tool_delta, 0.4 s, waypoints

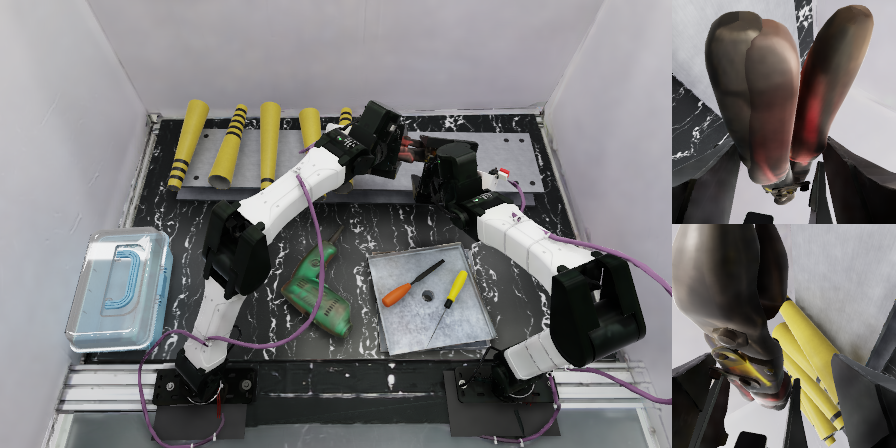R 184 743 609, 0 49 87, -11 87 -48, 86. L 127 729 628, 28 65 70, 15 -75 64, 60. Camera 940, -1 86 51, 100 1 0

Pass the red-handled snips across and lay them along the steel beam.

R499487499504499499499 L500500500500500500459
